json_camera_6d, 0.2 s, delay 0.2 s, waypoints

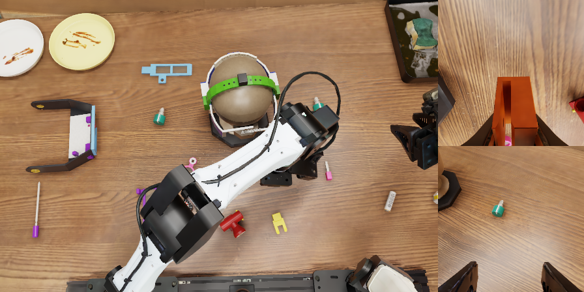R 363 -42 711, -34 -42 84, 89 -44 14, 47. L 99 56 822, -17 31 93, 0 95 -32, 21. Camera 888, -3 -33 -94
{"right": {"position": [0.363, -0.042, 0.711], "rotation": [-0.309, -0.792, -0.526, 0.888, -0.439, 0.138], "gripper": 0.047}, "left": {"position": [0.099, 0.056, 0.822], "rotation": [0.985, 0.054, 0.162, 0.000, 0.948, -0.319], "gripper": 0.021}}

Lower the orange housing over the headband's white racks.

{"right": {"position": [0.363, -0.041, 0.711], "rotation": [-0.311, -0.794, -0.523, 0.889, -0.438, 0.135], "gripper": 0.047}, "left": {"position": [0.080, 0.054, 0.780], "rotation": [0.974, -0.220, -0.051, 0.193, 0.931, -0.310], "gripper": 0.000}}
